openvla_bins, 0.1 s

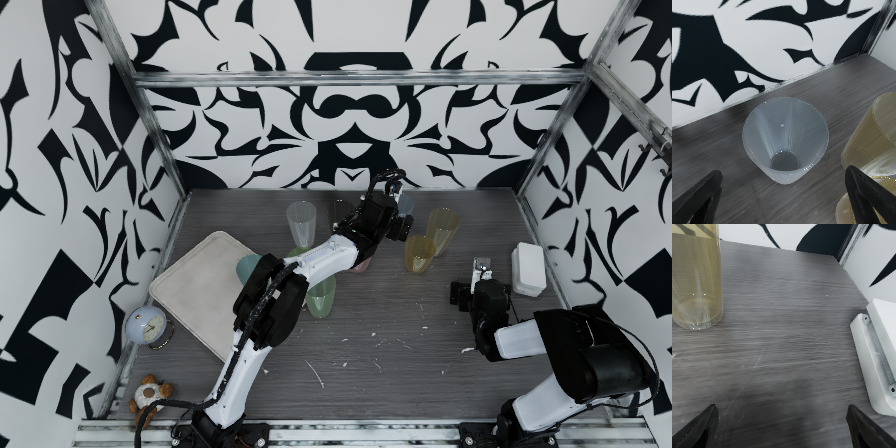R 378 157 961, 24 -38 89, 96 -1 -27, 90. L 150 -33 974, 42 -34 84, 88 38 -29, 90. Camera 894, 0 -63 -78

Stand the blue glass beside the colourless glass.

128 128 128 128 128 128 255 130 130 133 128 128 128 255
